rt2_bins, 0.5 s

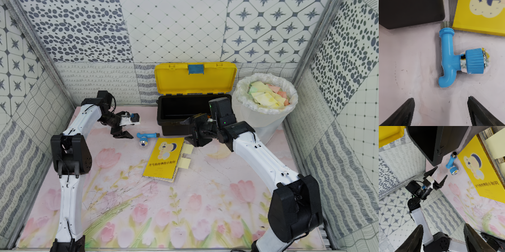R 391 -51 242, 41 73 -55, -61 -22 -76, 53. L 541 210 53, 16 -54 -83, -98 0 -19, 67. Camera -111 -64 884, 63 0 -78, 0 -100 0

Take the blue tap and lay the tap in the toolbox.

0 128 128 128 128 128 128 96 129 128 128 129 127 128 57
